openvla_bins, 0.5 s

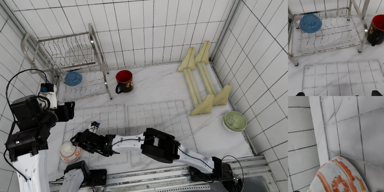R -344 247 833, -83 12 54, 51 56 65, 79. L -332 35 653, -2 -36 93, 100 -5 0, 69. Camera 864, -3 -55 -83

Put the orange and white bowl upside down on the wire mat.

139 128 122 126 141 118 247 128 128 128 128 128 128 193
